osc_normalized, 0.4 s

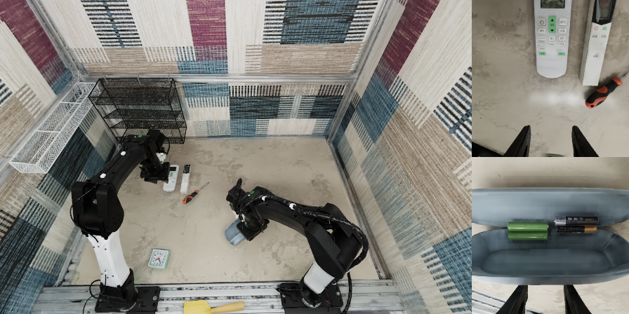R 195 -121 62, -3 -3 -100, 60 -80 1, 36. L 397 244 127, 6 2 -100, 2 -100 -1, 42. Camera -114 -61 890, 64 0 -77, -2 -100 -1

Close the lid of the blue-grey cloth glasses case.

[0.112, 0.081, 0.029, 0.000, 0.000, 0.000, 0.25, -0.001, 0.005, 0.002, 0.000, -0.001, 0.000, 0.08]
